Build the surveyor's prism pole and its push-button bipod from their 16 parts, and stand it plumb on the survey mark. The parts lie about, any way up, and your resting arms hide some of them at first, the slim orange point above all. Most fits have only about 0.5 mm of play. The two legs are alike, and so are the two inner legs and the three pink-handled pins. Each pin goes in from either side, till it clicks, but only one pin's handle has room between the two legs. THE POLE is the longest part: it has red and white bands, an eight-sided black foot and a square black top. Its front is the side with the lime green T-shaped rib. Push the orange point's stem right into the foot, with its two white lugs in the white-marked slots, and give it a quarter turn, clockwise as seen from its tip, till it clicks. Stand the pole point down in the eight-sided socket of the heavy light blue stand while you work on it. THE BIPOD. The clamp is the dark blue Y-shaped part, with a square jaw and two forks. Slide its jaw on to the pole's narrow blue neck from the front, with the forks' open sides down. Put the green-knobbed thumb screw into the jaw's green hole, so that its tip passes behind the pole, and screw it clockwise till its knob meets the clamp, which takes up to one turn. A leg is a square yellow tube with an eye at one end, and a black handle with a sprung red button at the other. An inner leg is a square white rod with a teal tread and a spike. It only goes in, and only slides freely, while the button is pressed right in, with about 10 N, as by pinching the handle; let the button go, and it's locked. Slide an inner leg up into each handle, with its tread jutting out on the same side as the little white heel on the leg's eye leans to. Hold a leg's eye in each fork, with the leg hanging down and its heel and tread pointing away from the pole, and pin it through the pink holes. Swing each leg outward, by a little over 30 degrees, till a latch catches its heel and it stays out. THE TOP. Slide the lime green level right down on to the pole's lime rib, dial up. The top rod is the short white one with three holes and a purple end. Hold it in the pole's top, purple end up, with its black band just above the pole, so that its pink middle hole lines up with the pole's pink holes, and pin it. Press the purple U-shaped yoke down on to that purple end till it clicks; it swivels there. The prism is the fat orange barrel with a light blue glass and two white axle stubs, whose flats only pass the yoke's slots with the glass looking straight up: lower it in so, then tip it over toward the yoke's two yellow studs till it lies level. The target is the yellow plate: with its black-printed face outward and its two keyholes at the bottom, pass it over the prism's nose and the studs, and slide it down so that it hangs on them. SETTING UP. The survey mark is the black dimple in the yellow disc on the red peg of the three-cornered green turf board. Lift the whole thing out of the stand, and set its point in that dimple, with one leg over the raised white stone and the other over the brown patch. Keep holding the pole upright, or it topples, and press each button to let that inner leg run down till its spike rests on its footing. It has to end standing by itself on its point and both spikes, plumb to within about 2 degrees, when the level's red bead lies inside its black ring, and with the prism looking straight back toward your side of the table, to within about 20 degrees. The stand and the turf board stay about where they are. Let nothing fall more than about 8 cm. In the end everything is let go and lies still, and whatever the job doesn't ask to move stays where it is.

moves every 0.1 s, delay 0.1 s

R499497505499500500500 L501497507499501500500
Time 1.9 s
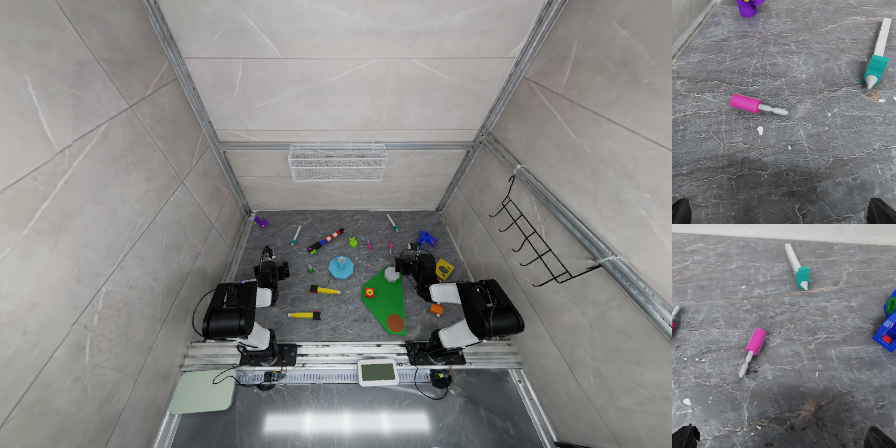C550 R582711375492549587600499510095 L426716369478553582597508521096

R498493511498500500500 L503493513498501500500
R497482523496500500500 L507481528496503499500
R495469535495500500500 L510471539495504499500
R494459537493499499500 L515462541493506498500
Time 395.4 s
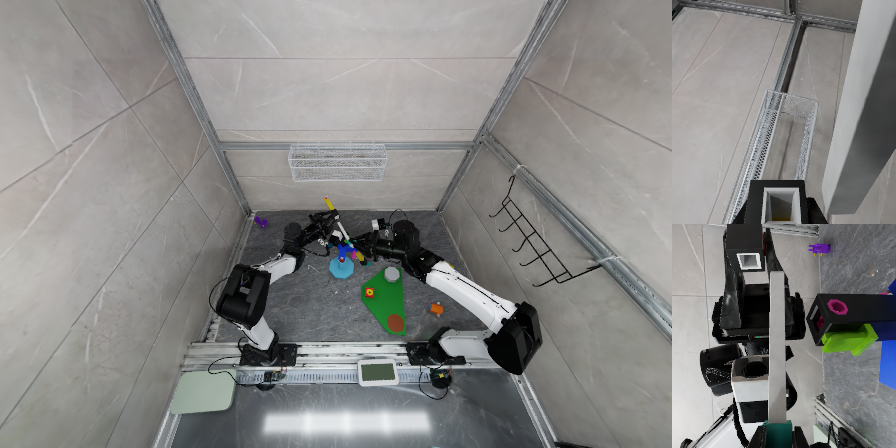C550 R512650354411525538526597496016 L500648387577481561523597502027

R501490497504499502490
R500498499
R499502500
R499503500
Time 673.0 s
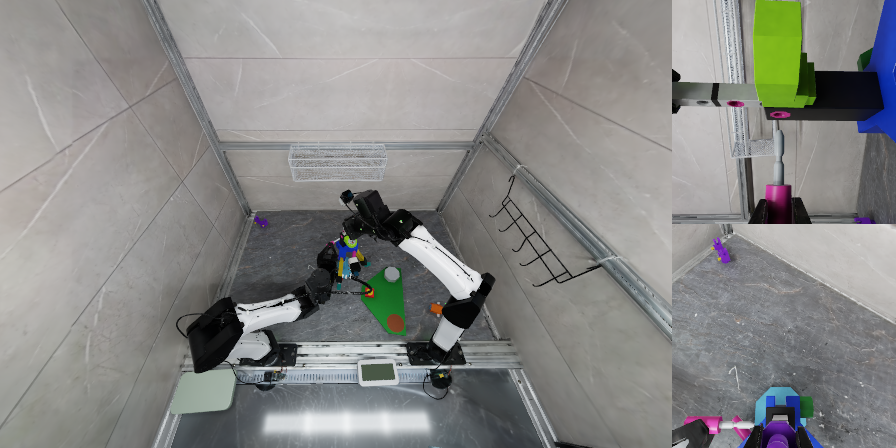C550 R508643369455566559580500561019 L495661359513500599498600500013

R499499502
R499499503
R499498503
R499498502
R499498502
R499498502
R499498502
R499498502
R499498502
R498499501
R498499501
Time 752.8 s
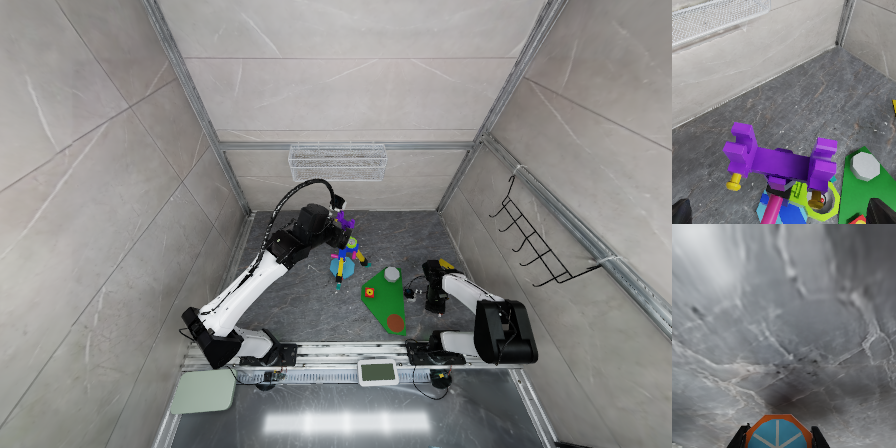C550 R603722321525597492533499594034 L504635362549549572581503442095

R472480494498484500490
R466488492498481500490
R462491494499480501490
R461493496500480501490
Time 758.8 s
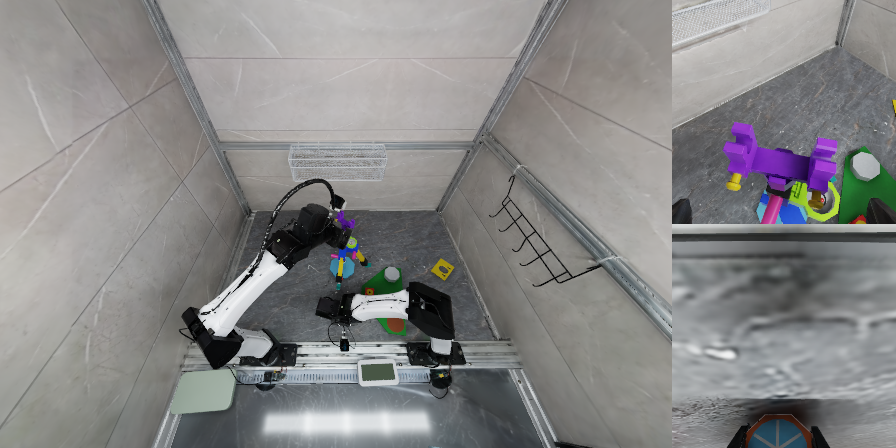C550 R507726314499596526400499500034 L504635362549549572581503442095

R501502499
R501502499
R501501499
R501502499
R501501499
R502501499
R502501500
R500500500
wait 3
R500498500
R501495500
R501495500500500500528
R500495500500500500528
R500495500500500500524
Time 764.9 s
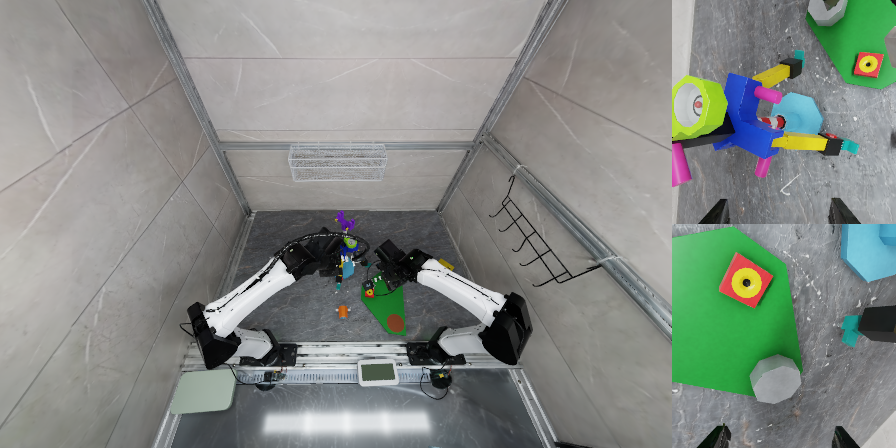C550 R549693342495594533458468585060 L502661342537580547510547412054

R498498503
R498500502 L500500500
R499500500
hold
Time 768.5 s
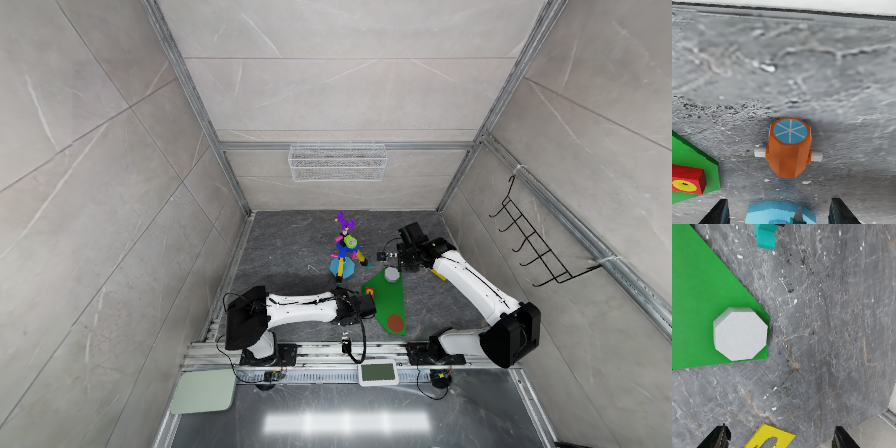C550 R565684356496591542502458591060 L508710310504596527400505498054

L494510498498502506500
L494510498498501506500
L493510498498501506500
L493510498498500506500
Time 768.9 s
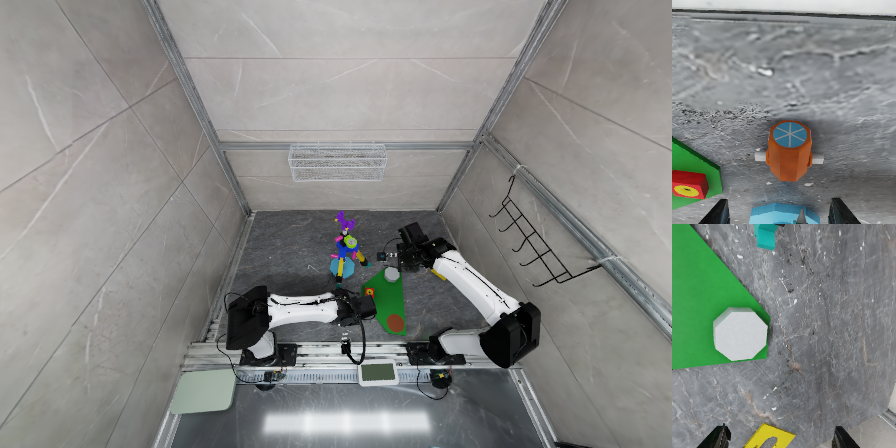C550 R565684356496591542502458591060 L508711310504596527400504499054

L494508498499500505500
L496504498499500503500
L497501499
L497501499
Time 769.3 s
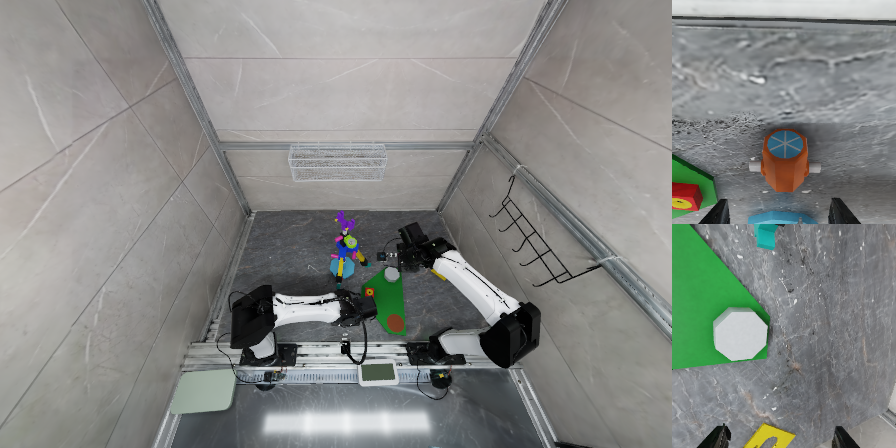C550 R565684356496591542502458591060 L508712310502597526400502499054

L497500499
L498500499
hold
hold
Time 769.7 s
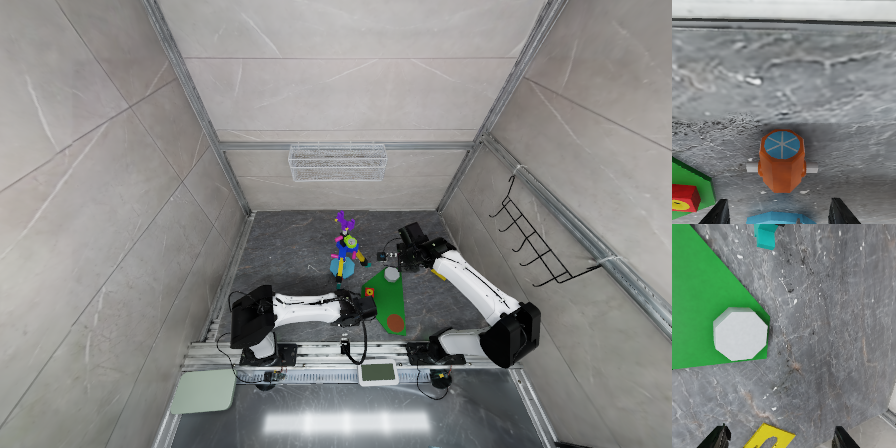C550 R565684356496591542502458591060 L507712309501597526400501499054

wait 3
L499508501
L498515502
L498522503
L502523506
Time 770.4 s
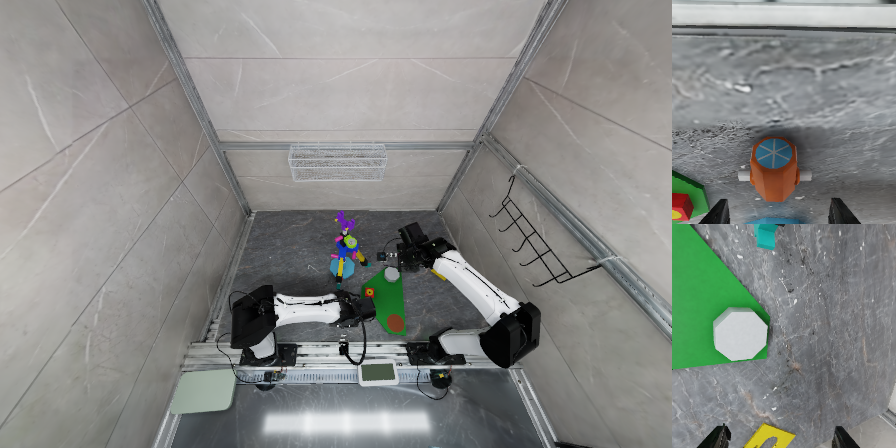C550 R565684356496591542502458591060 L506715309499597525400499500054

L506520507501501497500
L508514507501501496500
L507512507501500496500
L506510507501500497500
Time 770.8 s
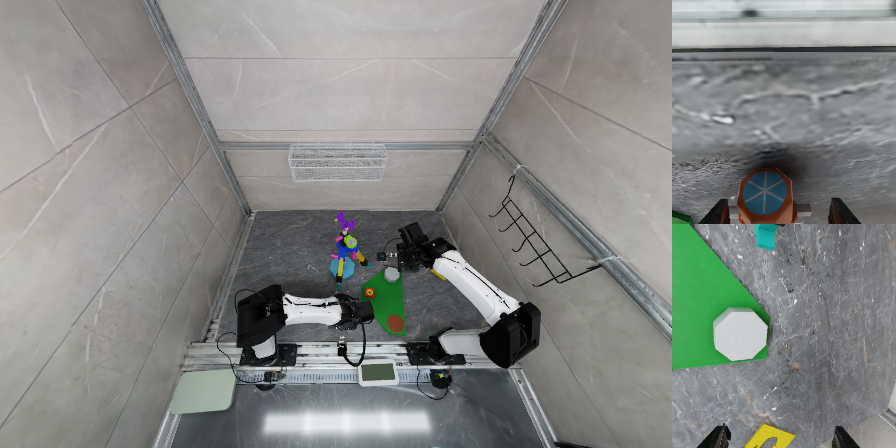C550 R565684356496591542502458591060 L505721309498597525400498501054

L505510506
L504510506
L504509506
L503510506
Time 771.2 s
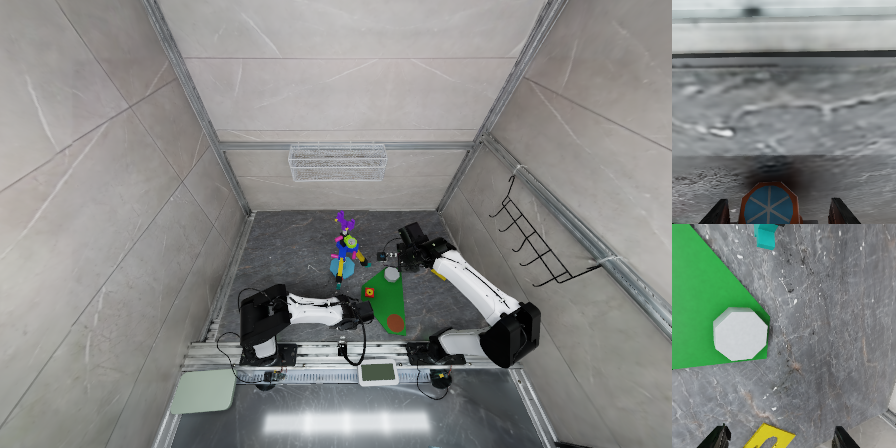C550 R565684356496591542502458591060 L506725310499597525400498502054

L503508506
L503505506
L503502505
L503501504
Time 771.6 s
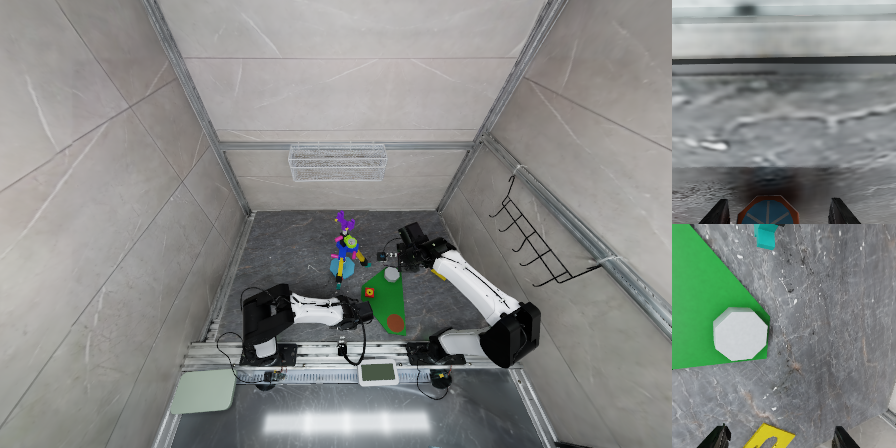C550 R565684356496591542502458591060 L506726310499597526400498502054

L503501504
L502501504
L502501503
L501501502
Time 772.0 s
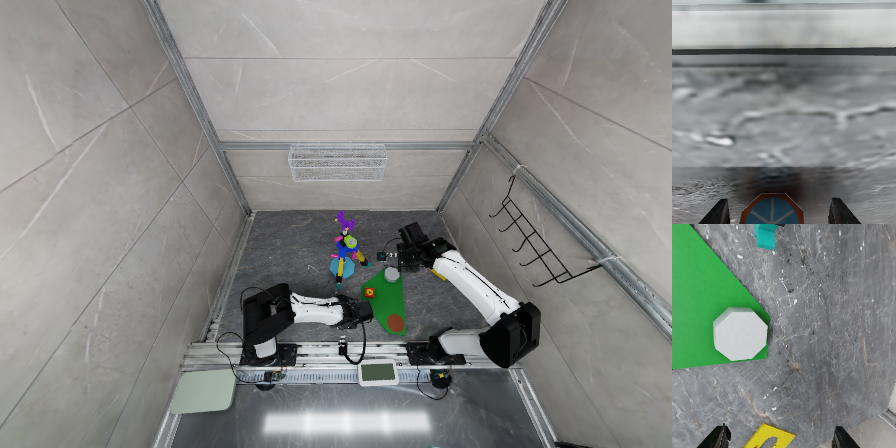C550 R565684356496591542502458591060 L506726311500597526400500501054

hold
hold
hold
hold
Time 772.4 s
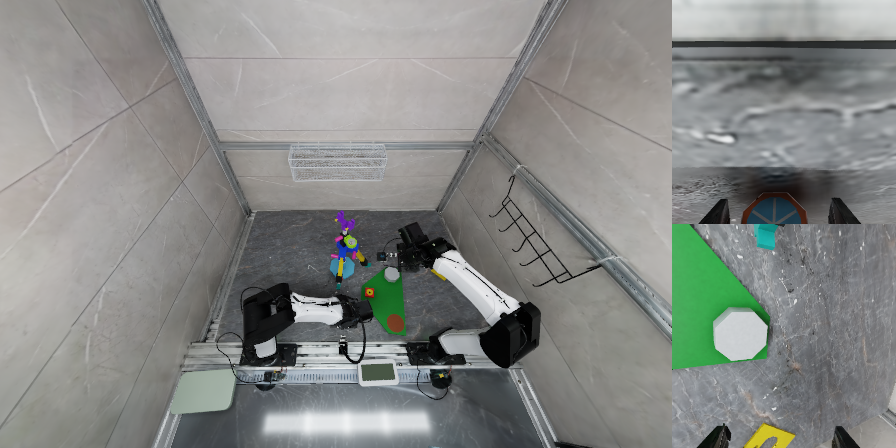C550 R565684356496591542502458591060 L507726311500597526400500501054

L500500500500500500460
L500500500500500500460
L500500500500500500465
L499500500500500500468
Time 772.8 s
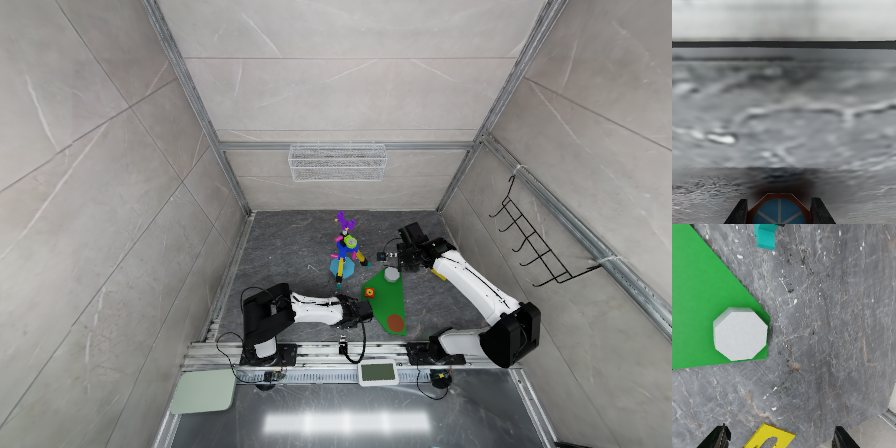C550 R565684356496591542502458591060 L507726311500597526400500501033

L499500500500500500468
L499500500500500500468
R498498500502501501500 L499495499
R495496500504502503500 L498489498
R490491499508505507500 L498476498
R487487498512508510500 L497464498500499500490
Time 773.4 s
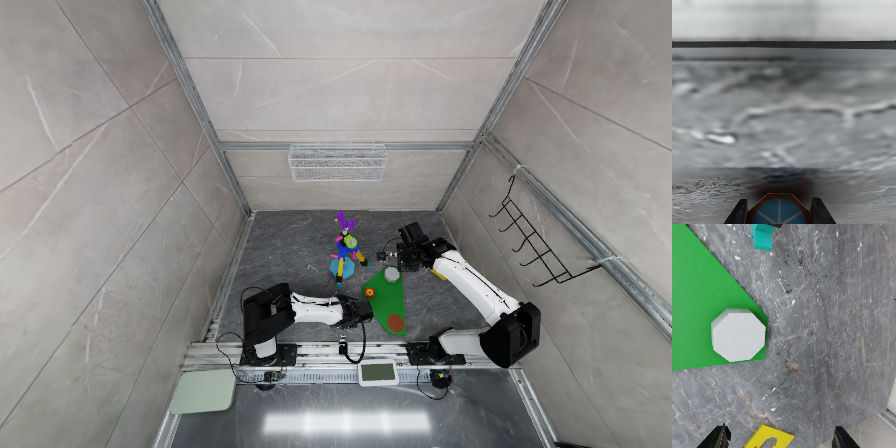C550 R565683356496590543503457590060 L506726311500597526400500501033

R484483495515510513500 L499450499499494497490
R483482496516511515500 L502443499499490493490
R483482498516512518500 L498442498498483491490
R483482500516513519500 L493445496497479491490
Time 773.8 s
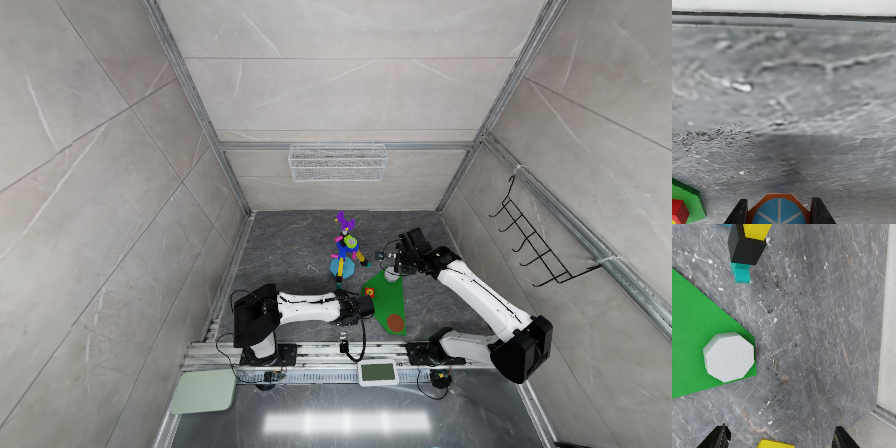C550 R559678354487582556516446582060 L507713311502597525400503495033

R482481501516513521500 L490447495496476490490
R481479502516512522500 L491447494496474490490
R482478502515512524500 L491447495495474489490
R482477503515511524500 L493447496495473488490
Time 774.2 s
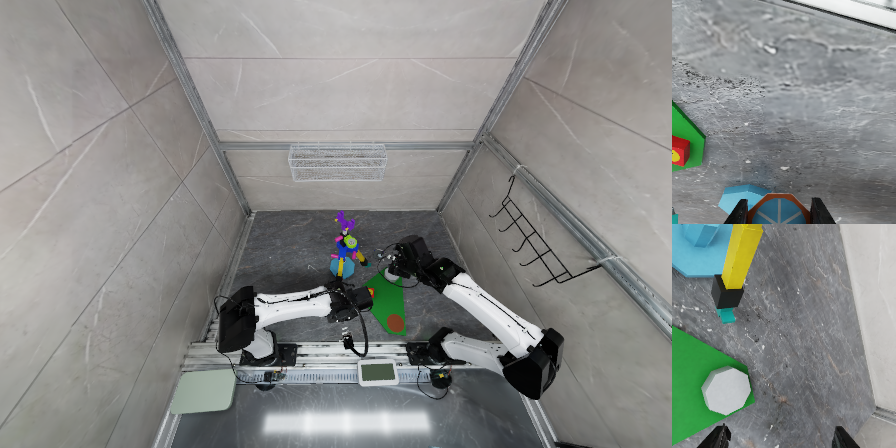C550 R554674353479572566531441574060 L505701311505597523403510476033

R482476503514510526500 L493451501495474486490
R482476502514510526500 L495454504495475485490
R482475502513509527500 L497458508495476483490
R482474502513509528500 L500459510495478481490
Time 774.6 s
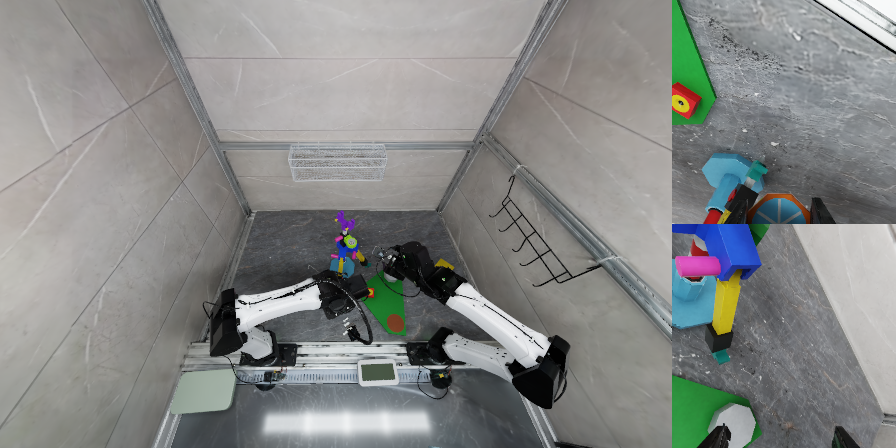C550 R548670352471559575548441565060 L503689312510597520414518453033

R483473502513508529500 L503459512495479479490
R483472502512507530500 L505458513495479478490
R484471502511506530500 L506458512496481478490
R486472502510506528500 L507460510497483480490
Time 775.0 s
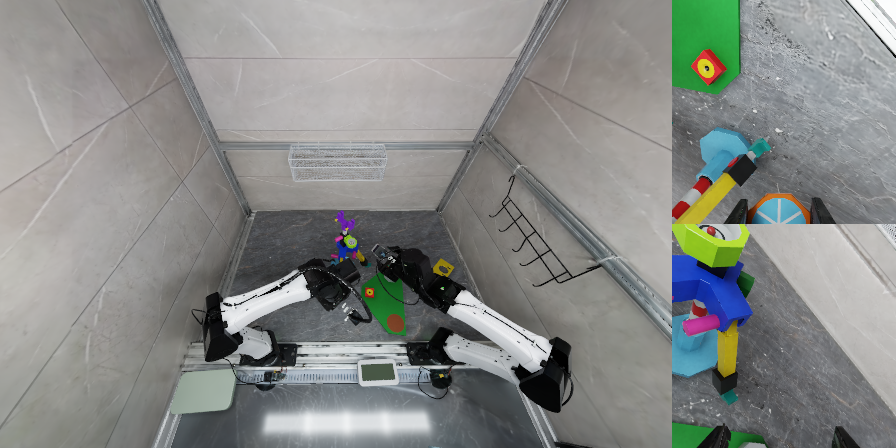C550 R543666352463546581564449558060 L502681317520596518430527434033

R488474501509505525500 L507464508497486482490
R493479501508504519500 L508470504499491485490
R495480501507503517500 L507473503499493487490
R496482500506503515500 L507473503500494487490
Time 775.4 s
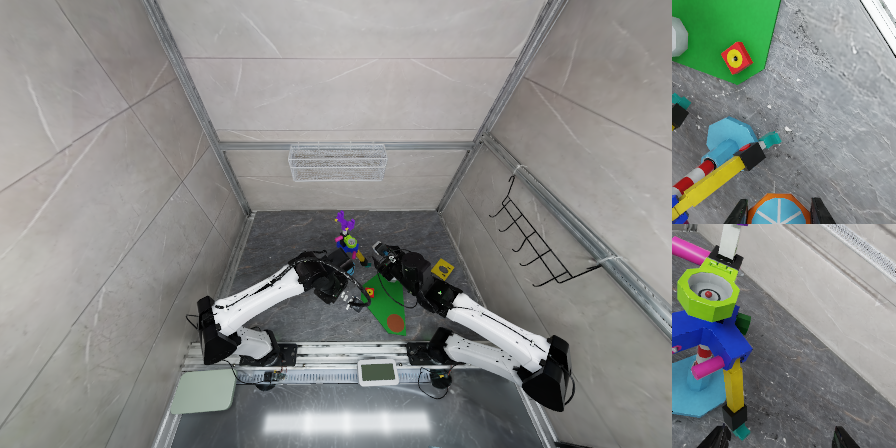C550 R539662352458534584574459553060 L502676319528594518442531424033

R495483499506502514500 L507471505501493487490
R495485498506502514500 L506470505501493486490
R496486498505502513500 L507470505501493486490
R497486498505502513500 L507469506502494486490
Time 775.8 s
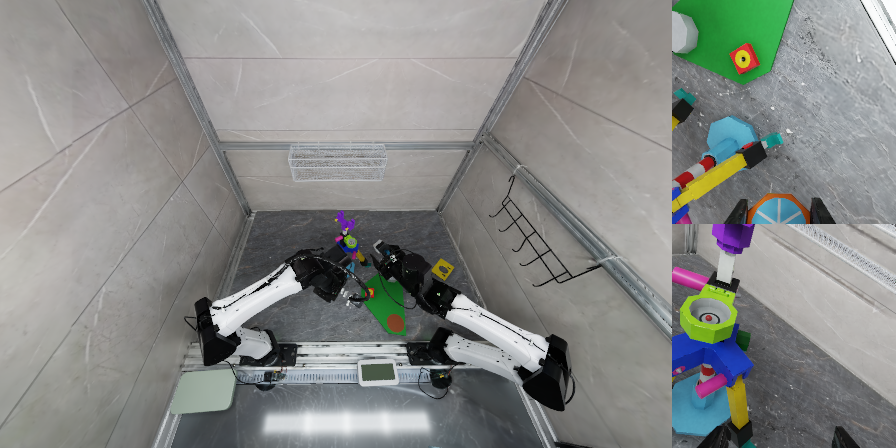C550 R538660352456529585577463552060 L502674321531594517448532421033

R497485498505502513500 L508470506502494487490
R499487499505502511500 L508473504503496488490
R500489498504502509500 L508475502503497489490
R501489499504502507500 L508477502503498490490
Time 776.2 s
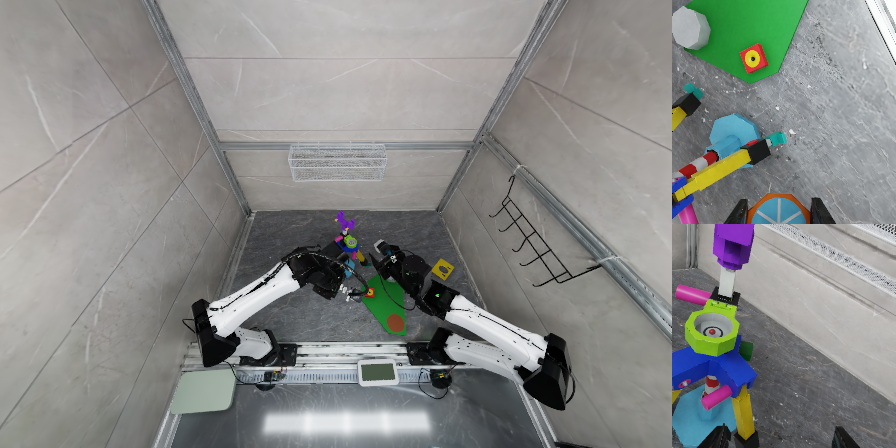C550 R537659352455525586580467551060 L502672322534592517453533418033

R501491498503502506500 L508477502504499491490
R501491498503501506500 L507478502504499491490
R501492499503501505500 L506480502504499492490
R501494500502501503500 L505486502503500494490
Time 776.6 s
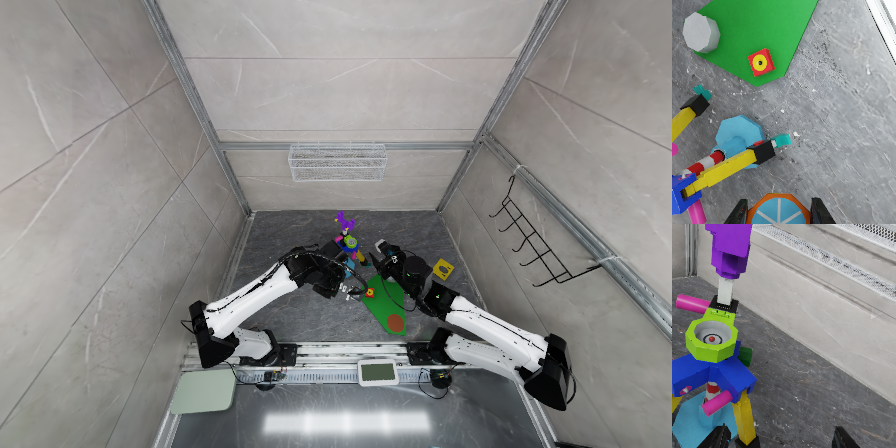C550 R537657352455522587581469550060 L503669322537591519455536418033

R500497500 L504494502501500497490
L503499502
L502502501
L501502501
